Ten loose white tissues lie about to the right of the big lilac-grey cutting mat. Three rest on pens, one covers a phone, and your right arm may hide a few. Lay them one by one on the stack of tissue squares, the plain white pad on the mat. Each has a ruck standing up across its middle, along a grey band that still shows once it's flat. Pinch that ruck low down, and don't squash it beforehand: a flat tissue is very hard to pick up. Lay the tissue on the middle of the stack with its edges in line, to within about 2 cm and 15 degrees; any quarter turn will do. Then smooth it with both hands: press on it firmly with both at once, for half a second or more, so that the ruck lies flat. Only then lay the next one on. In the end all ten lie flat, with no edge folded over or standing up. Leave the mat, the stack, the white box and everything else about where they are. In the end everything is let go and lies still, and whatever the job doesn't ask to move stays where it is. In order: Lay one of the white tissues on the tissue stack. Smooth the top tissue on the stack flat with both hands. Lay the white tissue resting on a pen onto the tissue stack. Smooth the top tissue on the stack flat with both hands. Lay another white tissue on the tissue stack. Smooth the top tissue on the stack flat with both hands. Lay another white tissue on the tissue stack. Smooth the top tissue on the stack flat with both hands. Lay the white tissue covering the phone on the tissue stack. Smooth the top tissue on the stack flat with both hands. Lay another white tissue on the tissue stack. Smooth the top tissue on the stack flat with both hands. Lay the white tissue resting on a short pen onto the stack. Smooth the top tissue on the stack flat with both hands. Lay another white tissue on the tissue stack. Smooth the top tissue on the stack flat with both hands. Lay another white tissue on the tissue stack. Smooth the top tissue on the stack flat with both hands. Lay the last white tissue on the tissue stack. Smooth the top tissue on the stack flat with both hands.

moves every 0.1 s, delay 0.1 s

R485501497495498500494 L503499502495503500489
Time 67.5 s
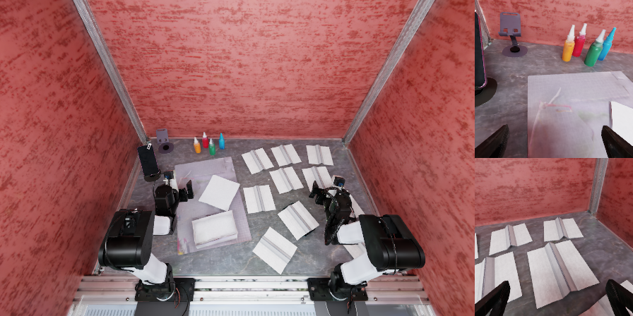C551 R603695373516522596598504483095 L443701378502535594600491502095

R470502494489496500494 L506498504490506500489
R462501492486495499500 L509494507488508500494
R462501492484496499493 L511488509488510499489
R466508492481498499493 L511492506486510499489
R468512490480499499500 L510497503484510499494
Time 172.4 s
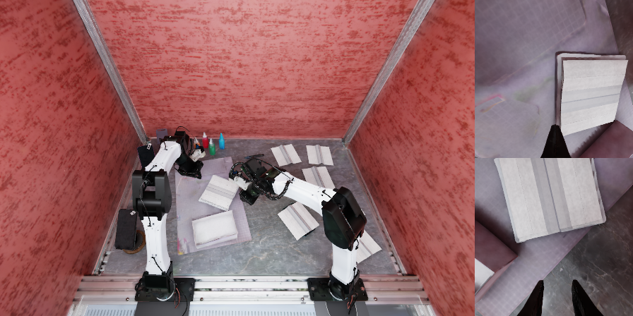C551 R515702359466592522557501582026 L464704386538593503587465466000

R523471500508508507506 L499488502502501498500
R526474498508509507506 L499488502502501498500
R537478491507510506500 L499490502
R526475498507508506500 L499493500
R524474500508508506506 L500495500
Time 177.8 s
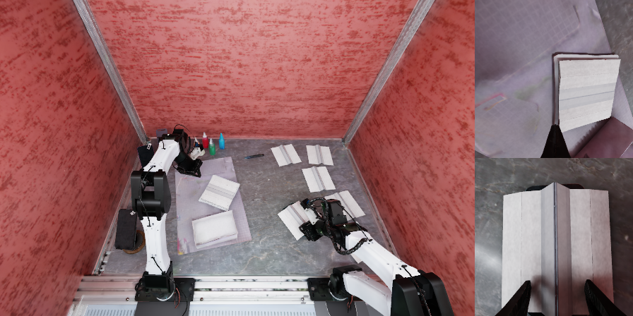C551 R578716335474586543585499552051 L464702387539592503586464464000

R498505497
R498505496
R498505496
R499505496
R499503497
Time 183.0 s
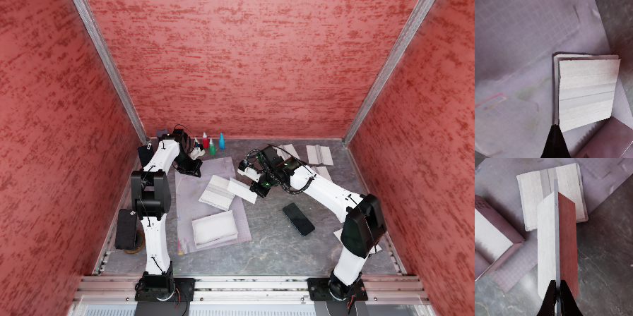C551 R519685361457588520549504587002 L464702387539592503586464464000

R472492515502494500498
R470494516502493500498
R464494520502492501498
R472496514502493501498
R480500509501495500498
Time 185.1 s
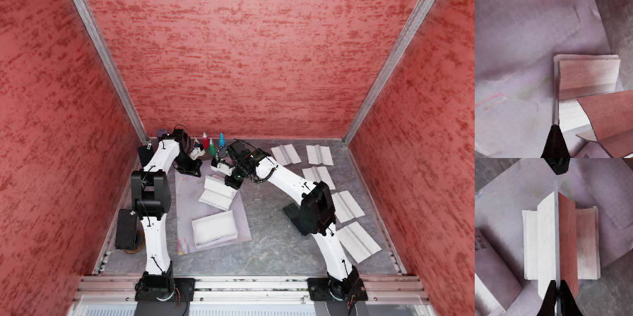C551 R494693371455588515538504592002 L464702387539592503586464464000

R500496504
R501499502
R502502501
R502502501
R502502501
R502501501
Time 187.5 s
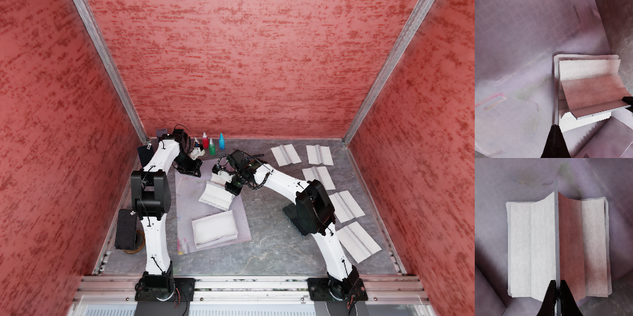C551 R494707372455588516538502593002 L464702387539592503586464464000

R499516499
R499515499
R499512499
R500509499
R500507499
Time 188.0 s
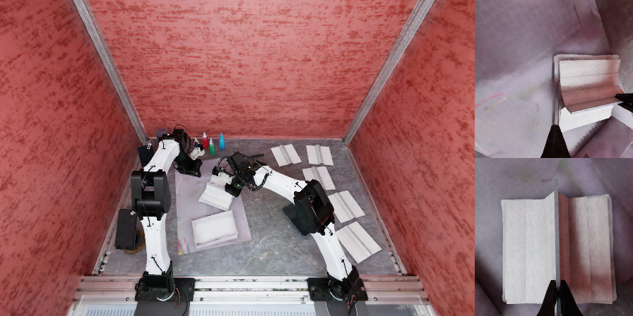C551 R494709372455588517538502593002 L464702387539592503586464464000

R500507499
R500508498
R500508498
R500506498
R500503499
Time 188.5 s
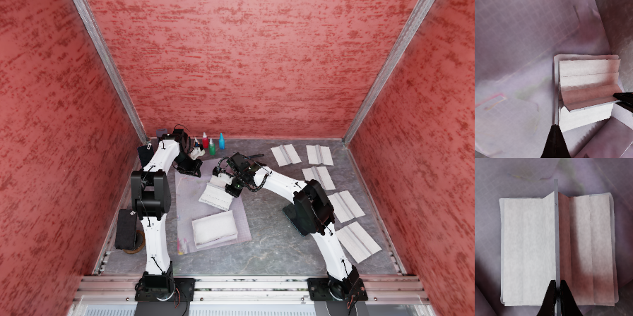C551 R494711372455588517538502593002 L464702387539592503586464464000

hold
hold
hold
hold
hold
R500500499499500500514
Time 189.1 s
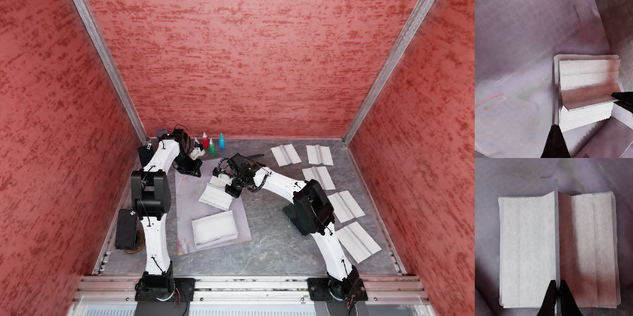C551 R494711372454587517538502593002 L464702387539592503586464464000

R500500499500500500512
R500500500500501500509
hold
hold
hold
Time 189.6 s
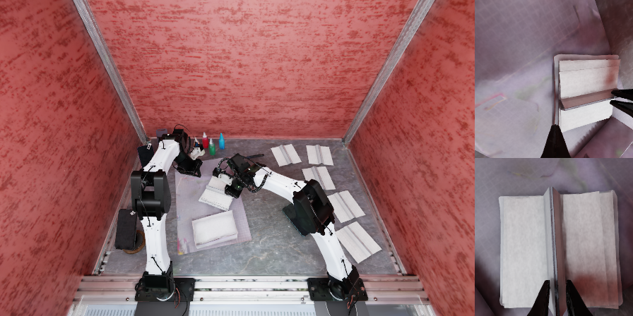C551 R494712372454588516538502593014 L464702387539592503586464464000

L509505496
L517510492
R500499501501500499500 L516510491
L519510493
L518508497
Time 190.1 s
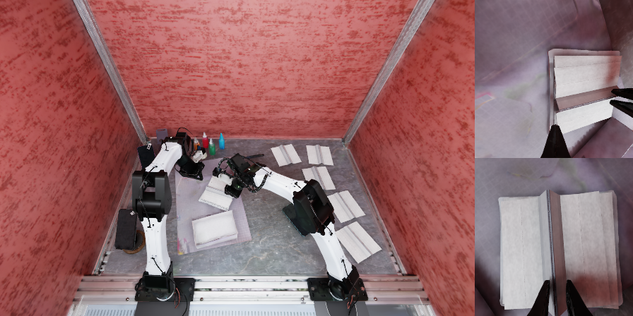C551 R494712372454587516538503592014 L467704384539592501586464465000

R500499500502500499500 L517509496
L513507497
L511507498
L508507499
L508508498
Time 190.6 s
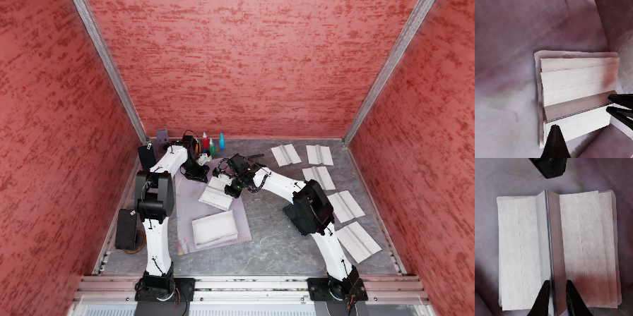C551 R494712372455588517538501592014 L472707382539592502586464465000

L508508498
R500498500501500500500 L509508498
R500497501 L508507498
R499497501 L507505498
R499497500 L505503498
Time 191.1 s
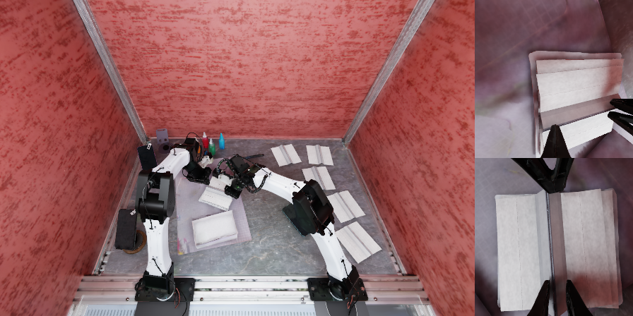C551 R494712372456588518539501592014 L474710382539592502586464465000

R499497500 L504501499
R499497500 L503500498
R500497500 L503500498
R500497500 L503501498
R500497501 L503501498
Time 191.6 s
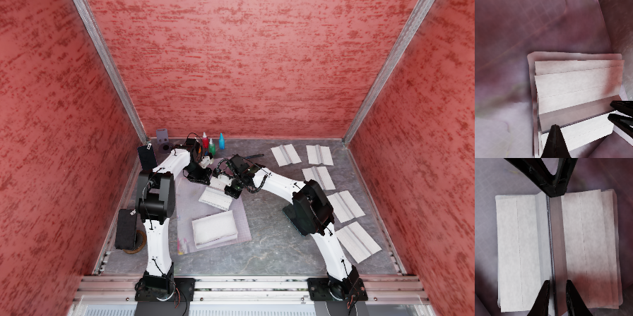C551 R494712372456588518538501592014 L474711382539592503587464465000

R500497500 L502501499
R500497500
R500497500
R500497500
R500497500
R500497500
hold
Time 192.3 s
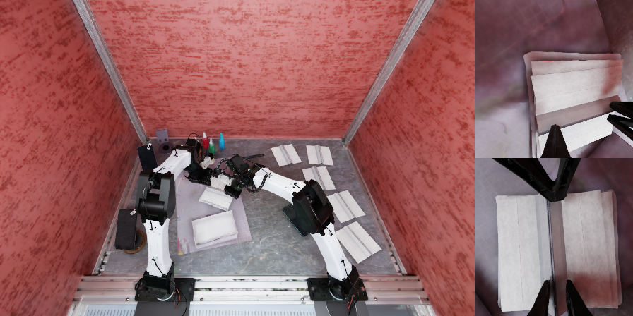C551 R494712372456588518538500592014 L475711381539592503586464464000

hold
hold
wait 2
R501503500500500500494 L498505496
R500504500500500500494 L497509493
R500507501 L497514494
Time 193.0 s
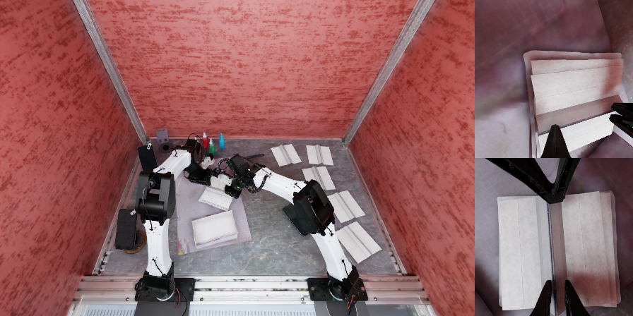C551 R494712372456588518538500592009 L475712380539592503586464465000

R499508501 L498515500
R499510501 L499515504
R499511501 L499515504
R498508502 L499513503
R499510502500500499500 L498513501
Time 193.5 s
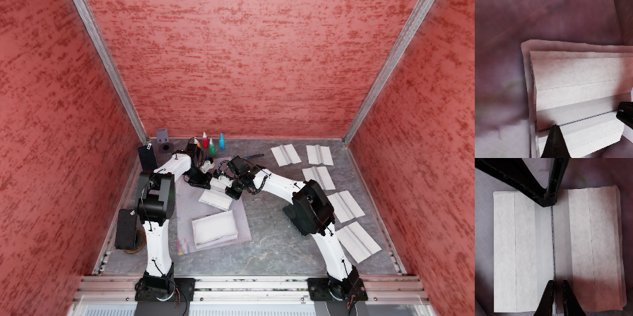C551 R495714372455588518538500592006 L475716379539592503586465464000

R500512501 L498513500499500501500
R501516499499500498500 L498514499498501501500
R502519499499500497500 L497515498497501501500
R503520498498500497500 L497517497497501501500
R502519498499500497500 L497517497497501501500
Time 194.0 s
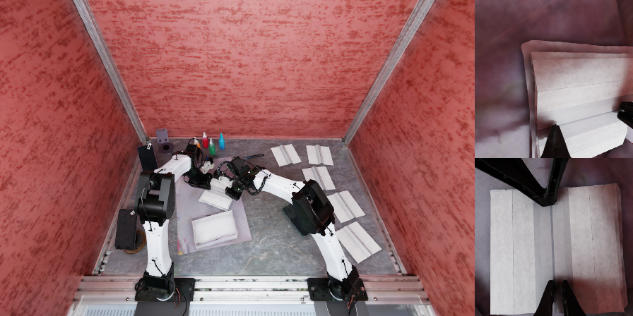C551 R495715372456588519539500592006 L475716379539592504586465464000

R501518499498500497500 L497517497497501501500
R501517499498500497500 L497517497497501501500
R501516499498500497500 L497517497497501501500
R501516499498500497500 L498516497497501501500
R501516499498500497500 L499516497497501501500
R501516499498500498500 L499516497497501501500
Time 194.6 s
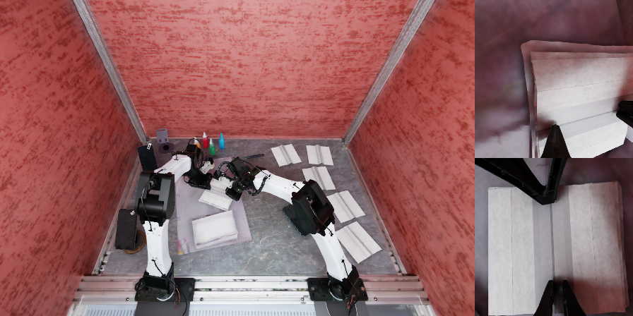C551 R495715372456588519539499592006 L475716379539592504586465463000

R501515499 L498516497497500501500
R501515499 L498516497496500501500
R501514499 L498516497496500502500
R502514498 L498516497496500502500
R503514498 L498516497497500502500
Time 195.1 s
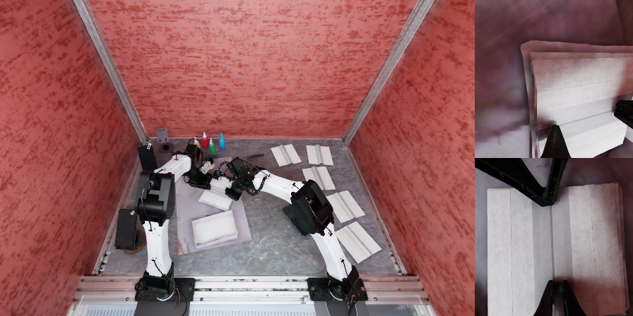C551 R495715372456588519539499592006 L475716379539592504586465463000

R503514498 L498516497497500502500
R503514498 L498516497496500502500
R503514498 L497516497496500502500
R503514498498500498500 L497516497496500502500
R503514498 L497516497496500502500
R503514498 L497516497496500502500
R502501499499500499500 L498503498498499501500
R501487500500500501500 L500490499499499501500
R502464500500504501500 L499469500
R502442500500507501500 L498448500
R508431505500512501510 L491445506
R514427508501515503510 L485452509
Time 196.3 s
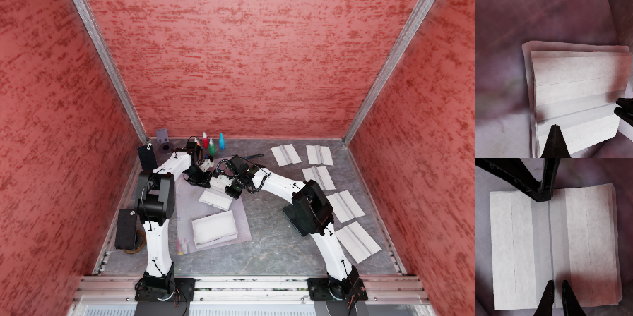C551 R495711372458589520541499591008 L474711380538592503586465464000

R522432508501517502506 L480464506
R532446513501517502507 L475477506
R540456522502517503507 L475488508
R547466528502517503500 L477496509497501499500
R539471522502514503500 L485498505497501499500
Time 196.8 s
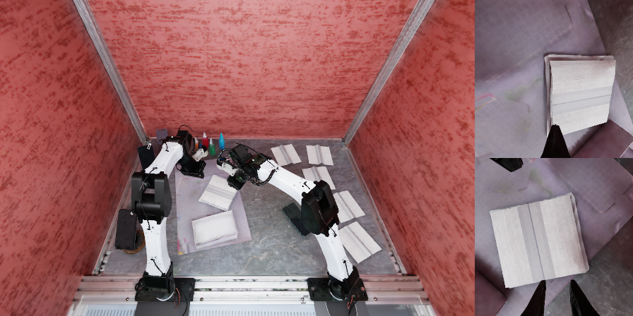C551 R501699377463589526556499583021 L467702385538592505587466464000

R537475518502512503506 L492495502
R535476517502511503506 L498491499
R539475520503512503500 L500490500
R533473519504511504500 L501491501
R535473520504512504506 L500491501
